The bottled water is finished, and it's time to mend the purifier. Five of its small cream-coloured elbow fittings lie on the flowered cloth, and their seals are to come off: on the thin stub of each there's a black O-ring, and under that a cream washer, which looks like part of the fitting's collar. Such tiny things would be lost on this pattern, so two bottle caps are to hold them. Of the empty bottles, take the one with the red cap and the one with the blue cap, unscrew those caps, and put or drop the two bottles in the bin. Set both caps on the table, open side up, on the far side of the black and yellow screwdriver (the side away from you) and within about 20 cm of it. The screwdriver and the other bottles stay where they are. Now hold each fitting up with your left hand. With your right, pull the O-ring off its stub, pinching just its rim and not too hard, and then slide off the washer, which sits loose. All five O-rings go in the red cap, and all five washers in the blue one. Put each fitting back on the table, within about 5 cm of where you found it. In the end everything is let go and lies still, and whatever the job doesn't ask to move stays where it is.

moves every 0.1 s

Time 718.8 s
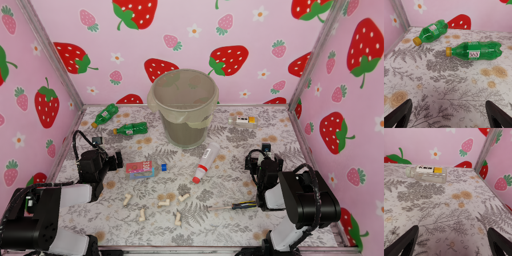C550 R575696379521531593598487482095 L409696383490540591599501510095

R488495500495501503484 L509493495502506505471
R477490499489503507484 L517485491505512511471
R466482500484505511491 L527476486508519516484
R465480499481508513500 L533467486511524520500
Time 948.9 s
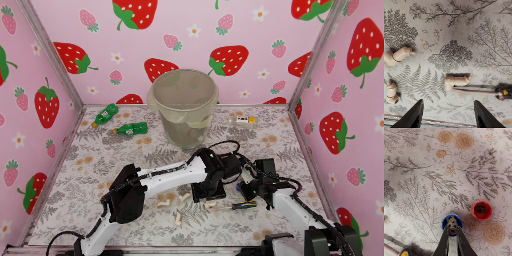C550 R548708350471584546586501552015 L512704332498600504599501516065

R500500499499501500510
R501500500500500500505
hold
hold
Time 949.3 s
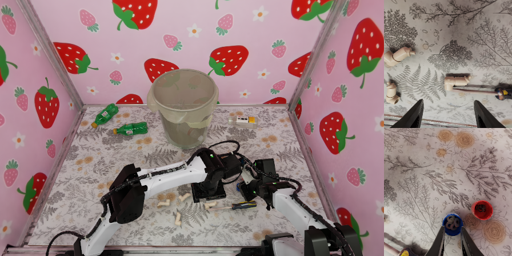C550 R548708350471584545586501551023 L512704332498600504599501516066

hold
hold
R502489500 L505505500499499500500
R503479500 L509512501499497500500
R513466497 L513523501498496500500
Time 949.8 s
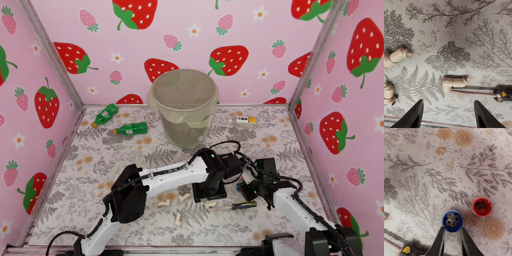C550 R550706350472585545586502551023 L514706332498600503599501516066

R520457496 L514532500498495500500
R525460489 L512532499498496499500
R524468482498496501500 L509527499499497498500
R516479480497495501500 L505519498
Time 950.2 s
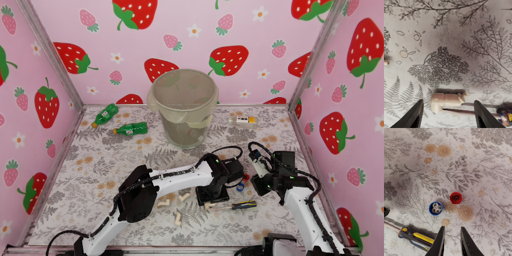C550 R560694349475584549589499546023 L516715333498600503598501519066

R509484482497494501500 L502515497
R500490487498493502500 L501510497
R496492492500494502500 L501508497
R495493496501495502500 L499507496
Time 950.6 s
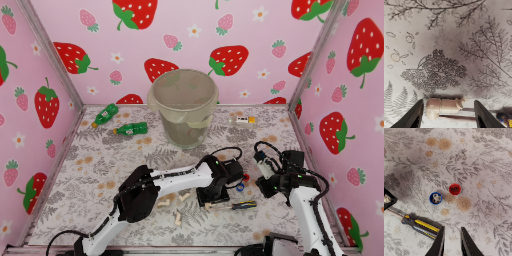C550 R562692346474585545588501548023 L517716333500600503598500519066

R495494498501496502500 L498507495
R496493499502497501500 L498507495498499502500
R497493500502498501500 L497506495498499502500
R498493501 L497506495
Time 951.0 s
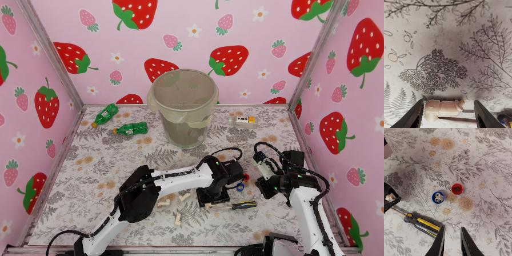C550 R561692345472585545586502551023 L517717333499600503598500520066

R498495501 L497503496
R499498500 L499501498
hold
hold
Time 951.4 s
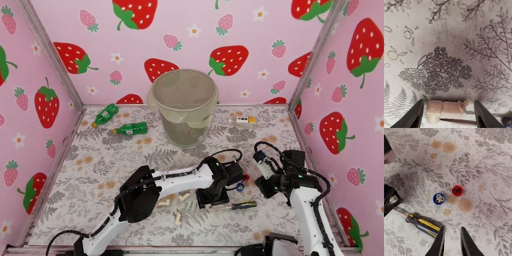C550 R561690346471584546586502551023 L517718332498600502598501520066

hold
hold
hold
L500499500500500500478
L501499501500500500478
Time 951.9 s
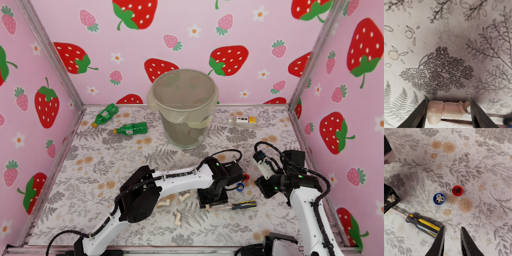C550 R561690346471584546586502551023 L517718332498600502598502520052

L501499501500500500488
hold
hold
hold
L500495503500500499506
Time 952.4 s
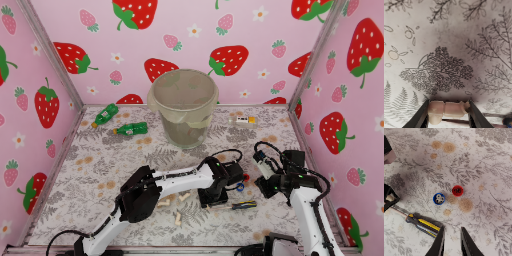C550 R561690346471584546586502551023 L517718332498600501598502520048

L498491506
L485475506
L473459506
L450460500
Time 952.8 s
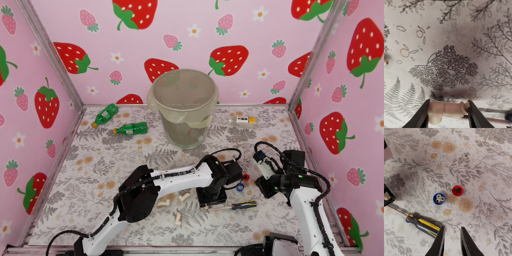C550 R561690346471584546586502551023 L513715332496600500598504520048

L433462497
L424473493502501497500
L430483495503501495500
L433492495503502495500
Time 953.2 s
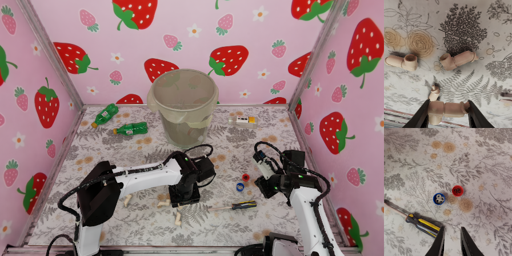C550 R561690346471584546586502551023 L487707328494600498597506522048

L434495496503502495500
L434495495504503495500
L433494494504503495500
L433499493504504495500
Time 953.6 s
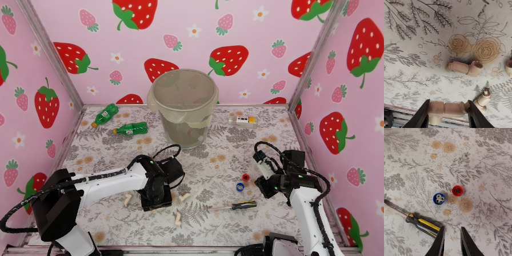C550 R561690346471584546586502551023 L464706325496600499597504523048

L434506494504504496500
L455522496503505498500
L477534499503505498500
L494531504503505498500
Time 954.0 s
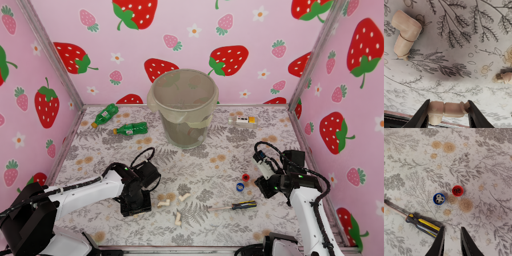C550 R561690346471584546586502551023 L449712322497600498597504523048

L500523507504504498500
L503511508504503497500
L501506506503502498500
L498504503
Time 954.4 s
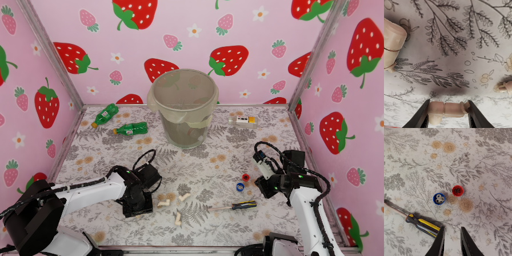C550 R561690345471584545586502551023 L450715323499600500598501521048

L497504501
L496504501
L496504501
L496503501
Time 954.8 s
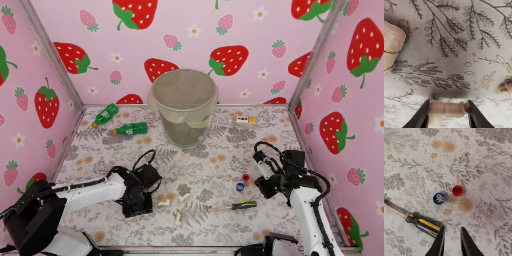C550 R561691345471584545586502551023 L450716323499600500598501520048

L497502501
hold
hold
hold
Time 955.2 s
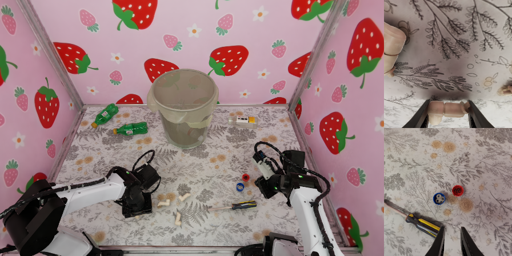C550 R561691345471584545586502551023 L449717324499600501598501519048

hold
L500499500501500500518
L500499500501500500518
L500499500501500500511
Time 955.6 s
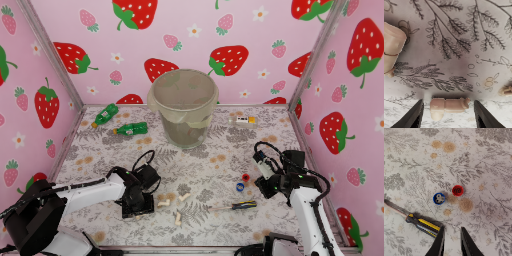C550 R561691345471584545586502551023 L449717323499600500598501519065

hold
hold
hold
L500486500
